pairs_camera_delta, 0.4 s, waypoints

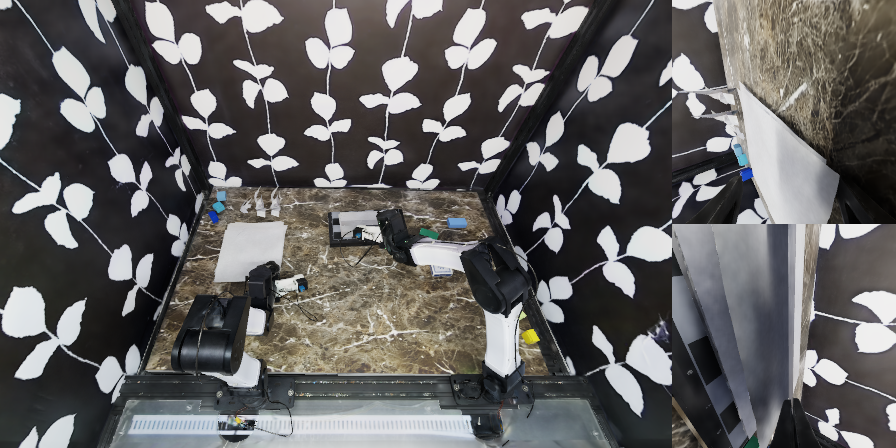R 170 1 1024, 0 -34 94, -2 -94 -34, 1. L -203 156 950, -4 -35 93, 0 94 35, 67. Camera 885, 2 -62 -79

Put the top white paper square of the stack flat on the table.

R: position x=-1 y=+9 z=+6 rotation rx=-1.0 ry=+0.2 rz=-0.8 grip=-1 | L: position x=+0 y=-1 z=+1 rotation rx=-0.1 ry=+0.2 rz=+0.5 grip=+1
